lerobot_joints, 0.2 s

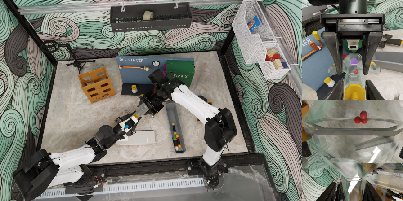R joints 34 101 84 -53 -37 85, 270 -4 176, -10 65 -76, -72 -57 -39, 43. L joints -51 71 16 50 -3 24, 236 28 180, 67 -74 -10, -71 -58 -40, 34. Camera -103 -26 992, 46 -2 -89, -7 -100 -1
{"right_j1.pos": 33.6, "right_j2.pos": 100.5, "right_j3.pos": 84.1, "right_j4.pos": -53.2, "right_j5.pos": -36.6, "right_j6.pos": 84.8, "right_grip.pos": 45, "left_j1.pos": -50.5, "left_j2.pos": 71.5, "left_j3.pos": 15.5, "left_j4.pos": 49.8, "left_j5.pos": -2.9, "left_j6.pos": 23.9, "left_grip.pos": 36}

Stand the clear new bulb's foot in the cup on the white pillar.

{"right_j1.pos": 34.2, "right_j2.pos": 100.7, "right_j3.pos": 83.1, "right_j4.pos": -51.8, "right_j5.pos": -35.2, "right_j6.pos": 85.0, "right_grip.pos": 45, "left_j1.pos": -50.5, "left_j2.pos": 71.5, "left_j3.pos": 15.5, "left_j4.pos": 49.8, "left_j5.pos": -2.9, "left_j6.pos": 23.9, "left_grip.pos": 25}
